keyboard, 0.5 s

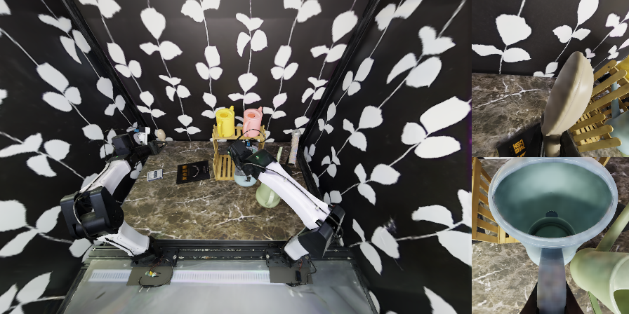R 57 541 380, 5 82 58, 100 -2 -7, 18. L -386 545 542, 55 30 78, 79 -50 -35, 15. Camera 799, 1 77 64, 100 -1 0

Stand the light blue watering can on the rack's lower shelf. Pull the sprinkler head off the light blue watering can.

R> d15 f39 w18 i9 e1 x18 L> x15
